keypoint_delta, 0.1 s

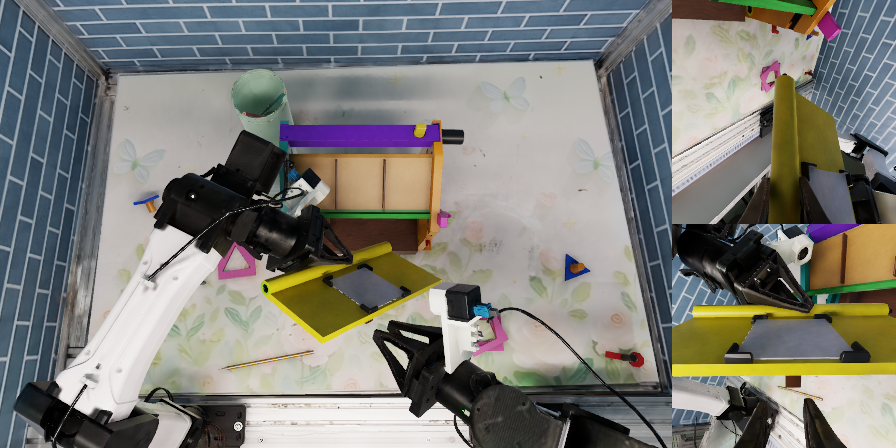R 57 560 3, -71 46 54, 68 64 35, 25. L -7 605 109, 78 58 -23, 62 -77 16, 20. Camera 868, -2 97 26, 100 2 0

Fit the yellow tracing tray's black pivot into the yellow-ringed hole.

R501500500496496499502502502 L500498500488516499513485505
